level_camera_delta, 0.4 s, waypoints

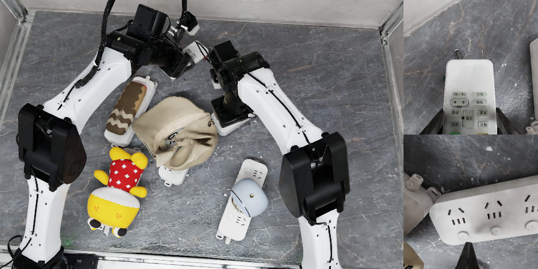R 80 780 331, 0 100 1, 92 0 40, 0. L -47 742 490, 51 77 38, 66 -7 -75, 54. Camera 841, 0 94 34, 100 0 0

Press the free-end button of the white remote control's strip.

R528475525508509503500 L500500500500500500494
